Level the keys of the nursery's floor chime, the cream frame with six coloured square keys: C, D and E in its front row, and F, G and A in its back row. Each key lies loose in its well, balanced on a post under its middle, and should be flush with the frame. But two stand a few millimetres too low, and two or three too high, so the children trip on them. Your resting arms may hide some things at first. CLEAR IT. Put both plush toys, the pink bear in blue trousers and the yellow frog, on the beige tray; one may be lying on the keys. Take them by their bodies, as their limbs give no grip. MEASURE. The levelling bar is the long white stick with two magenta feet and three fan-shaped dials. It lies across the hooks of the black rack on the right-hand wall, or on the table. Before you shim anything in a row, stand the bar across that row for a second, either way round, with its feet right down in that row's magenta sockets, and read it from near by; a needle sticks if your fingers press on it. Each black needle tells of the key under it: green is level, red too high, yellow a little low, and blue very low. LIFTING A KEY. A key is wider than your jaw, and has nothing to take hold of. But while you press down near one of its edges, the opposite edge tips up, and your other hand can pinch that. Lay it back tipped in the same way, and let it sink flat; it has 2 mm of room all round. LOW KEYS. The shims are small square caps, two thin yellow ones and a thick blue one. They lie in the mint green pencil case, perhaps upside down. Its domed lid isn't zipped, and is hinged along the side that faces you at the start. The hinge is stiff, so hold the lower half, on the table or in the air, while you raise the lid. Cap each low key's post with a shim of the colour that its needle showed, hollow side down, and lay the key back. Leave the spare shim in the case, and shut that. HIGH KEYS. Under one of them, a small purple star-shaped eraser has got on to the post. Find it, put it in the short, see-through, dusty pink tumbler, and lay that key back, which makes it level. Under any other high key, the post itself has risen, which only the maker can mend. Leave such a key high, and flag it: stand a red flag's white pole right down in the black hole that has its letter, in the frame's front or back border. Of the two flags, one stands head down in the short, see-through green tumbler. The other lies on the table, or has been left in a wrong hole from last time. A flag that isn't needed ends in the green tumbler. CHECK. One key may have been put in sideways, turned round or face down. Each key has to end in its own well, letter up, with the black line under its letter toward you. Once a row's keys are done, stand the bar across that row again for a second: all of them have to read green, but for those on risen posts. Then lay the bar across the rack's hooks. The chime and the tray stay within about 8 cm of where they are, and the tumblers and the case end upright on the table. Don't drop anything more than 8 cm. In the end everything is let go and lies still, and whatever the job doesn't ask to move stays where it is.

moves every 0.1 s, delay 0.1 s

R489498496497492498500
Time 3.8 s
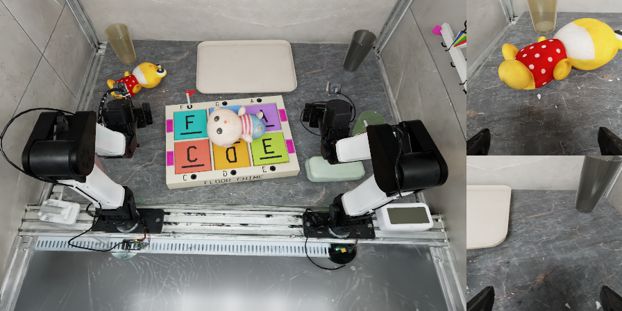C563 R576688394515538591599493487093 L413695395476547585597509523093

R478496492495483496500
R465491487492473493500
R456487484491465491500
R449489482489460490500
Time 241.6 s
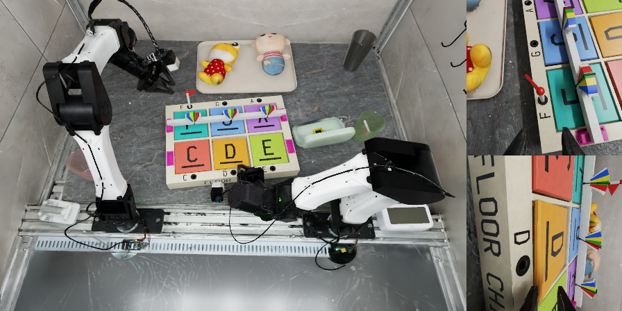C563 R507695337468551580492415551018 L453675398568573498496501400029

R497501509
R494498509
R494498508
R494499507
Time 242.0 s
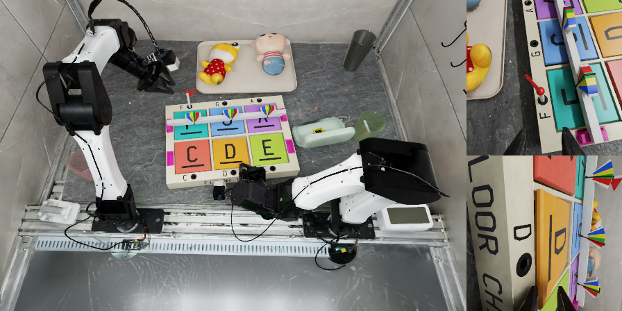C563 R507696339468550581494414550018 L453675398568573498496501400029

R494499508
R494499508
R494499505499497501500
R494499503499497501500
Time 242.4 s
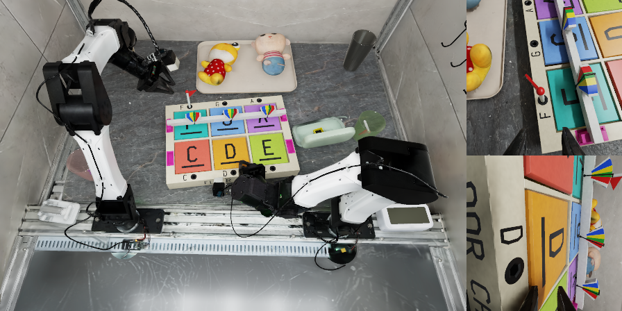C563 R507696342469549581494414550018 L453675398568573498496501400029

R495499501499497501500
R495500501
R496500501
R496500501
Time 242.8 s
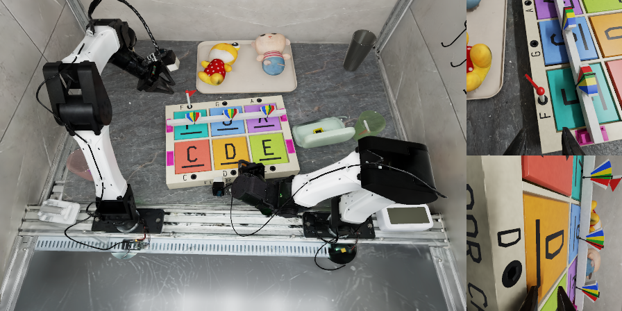C563 R507696342467550581494414550018 L453675398568573498496501400029

R497500501
R498500500
hold
hold
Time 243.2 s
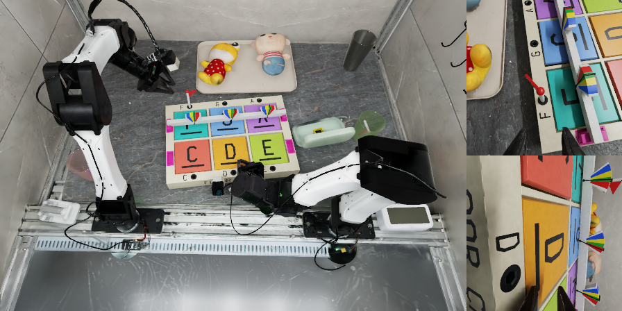C563 R506696342466550580494414551018 L453675398568573498496501400029

hold
hold
R501489496501501500526
R502479491501501500526
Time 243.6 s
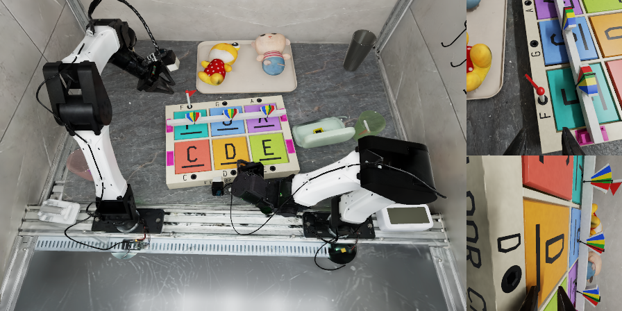C563 R506695342466550580493414551029 L453675398568573498496501400029

R511465492497507503514
R519459493491513504500
R530461503485524509500
R540472510481531510500
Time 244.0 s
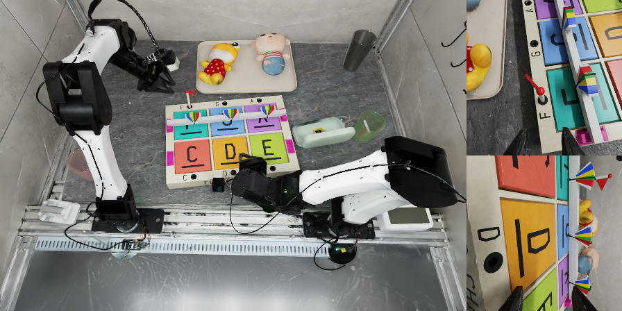C563 R507683340468552579505417556043 L453675398568573498496501400029

R550488513479535509500
R554496514477537509500
R551495510478537512500
R546492508479538515500
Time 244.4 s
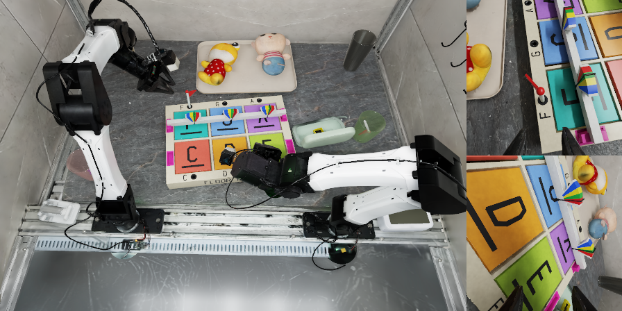C563 R520681346490566575535432564043 L453675398568573498496501400029

R544491507481539517500
R542491506482539517500
R541491505483539517500
R539491504484539516500
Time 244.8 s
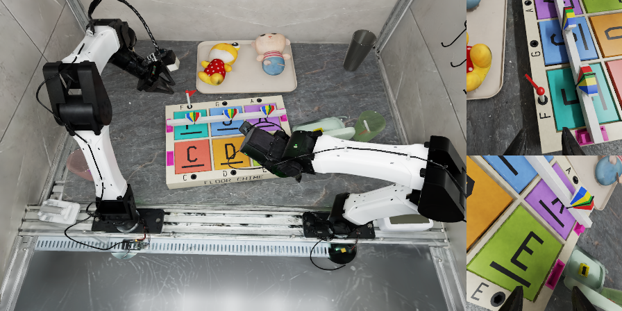C563 R533679350507577563569450553043 L453675398568573498496501400029

R537491504485540516500
R536492503486540515500
R535495503486540514500
R534497502486540513500
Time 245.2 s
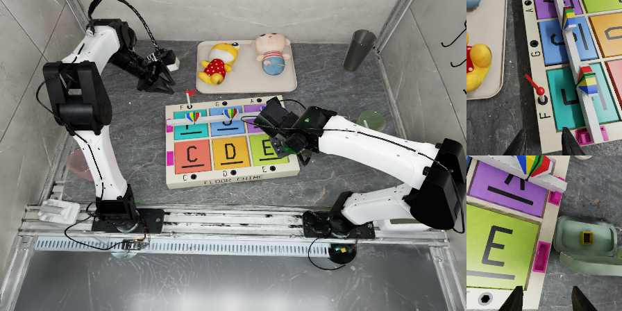C563 R544677354516586548592469524043 L453675398568573498496501400029

R533497501487541513500
R531496501488541513500
R530496501488541512500
R529497501488541511500
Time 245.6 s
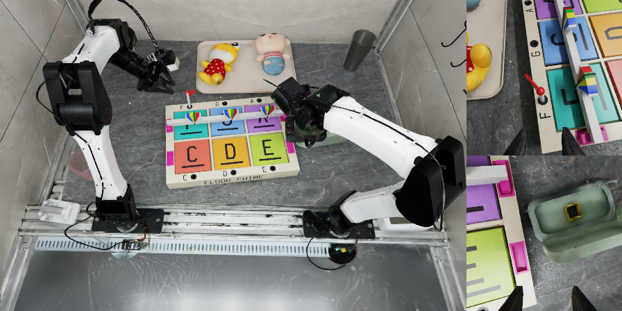C563 R555677358521593530597483484043 L453675398568573498496501400029

R528497500489541511500
R527497499489541510500
R527497499489541510500
R526497499489542510500
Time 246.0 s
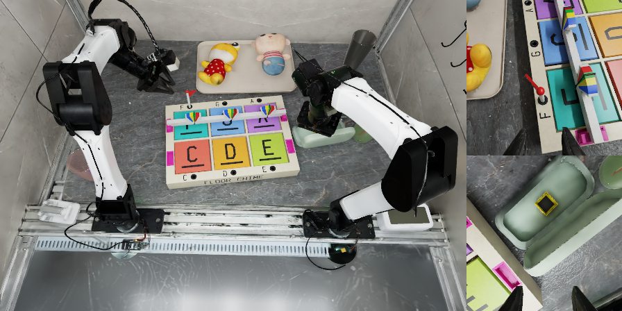C563 R563678361520597516586490450043 L453675398568573498496501400029

R526499499489542509500
R524500498489542509500
R523501498489542508500
R522501498489542508500
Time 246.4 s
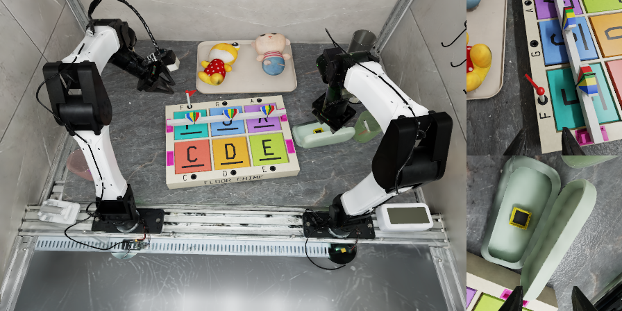C563 R574680365512599499553493416043 L453675398568573498496501400029

R517506497490535506500
R512510495491529505500
R504507492493518503500
R500501492495510502500
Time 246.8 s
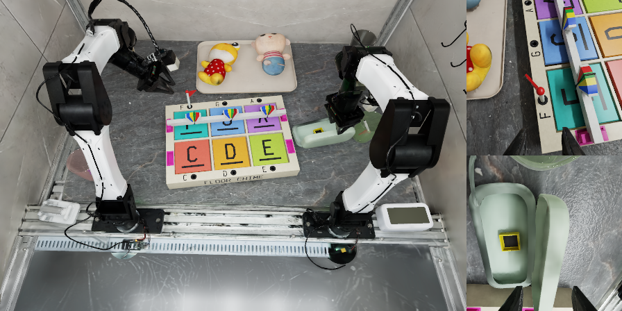C563 R580684366504599490525489404043 L453675398568573498496501400029

R498497492496505501500
R499497492496503500500
R500497492496502500500
R500497492496502499500
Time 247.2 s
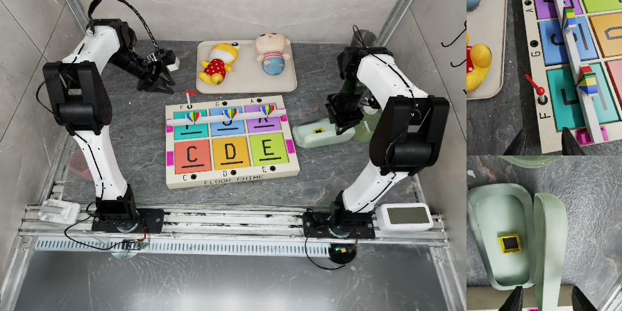C563 R580684367503599490523490403043 L453675398568573498496501400029

R500497492496501499500
R500497493496501499500
R500497496
R500498499
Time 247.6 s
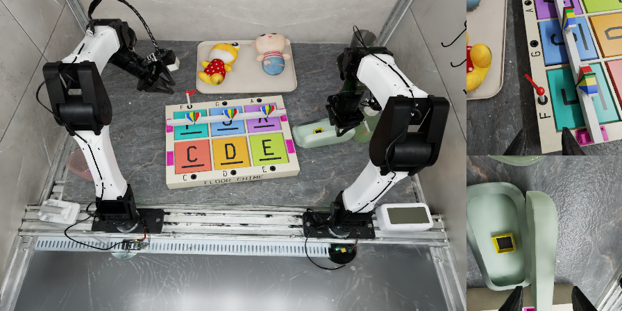C563 R580683365503599487521486403043 L453675398568573498496501400029

hold
hold
hold
hold
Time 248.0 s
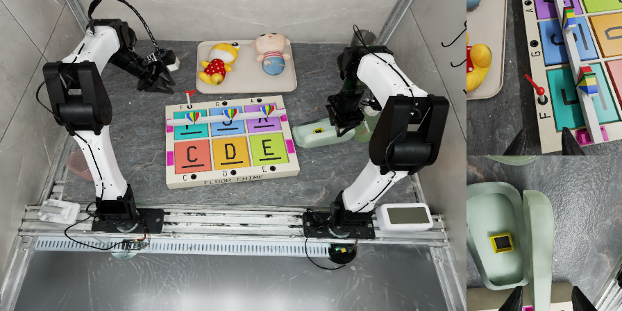C563 R580683364503599486520486403043 L453675398568573498496501400029

hold
R500509499498500499500
R498518498495501499500
R498526498493501499500
R498530499491500498500
R498523499494500498500
